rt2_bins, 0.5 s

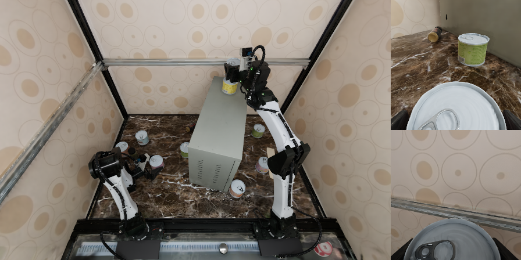R 595 -123 494, 96 29 6, 29 -96 1, 75. L 331 281 44, 65 -75 -16, -75 -66 2, 92. Camera -127 69 872, 65 -2 -76, -1 -100 1

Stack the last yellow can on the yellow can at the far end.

0 128 128 128 128 128 128 87 128 128 128 128 128 128 0
